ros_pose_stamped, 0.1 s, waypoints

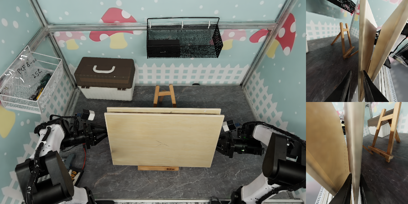R 236 -209 168, 20 97 -16, 88 -25 -39, 18. L 261 238 220, 36 -91 -20, -84 -41 36, 27. Camera -122 44 880, 64 0 -77, 0 -100 0
right_pose: {position: {x: 0.2365, y: -0.2086, z: 0.1685}, orientation: {x: -0.675, y: -0.349, z: -0.410, w: 0.504}}
right_gripper: {position: 0.0182}
left_pose: {position: {x: 0.2606, y: 0.2377, z: 0.2196}, orientation: {x: 0.709, y: -0.308, z: 0.450, w: 0.447}}
left_gripper: {position: 0.0267}

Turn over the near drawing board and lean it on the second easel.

right_pose: {position: {x: 0.2365, y: -0.2086, z: 0.1686}, orientation: {x: -0.675, y: -0.346, z: -0.412, w: 0.505}}
right_gripper: {position: 0.0176}
left_pose: {position: {x: 0.2636, y: 0.2109, z: 0.2211}, orientation: {x: 0.688, y: -0.344, z: 0.415, w: 0.486}}
left_gripper: {position: 0.0216}
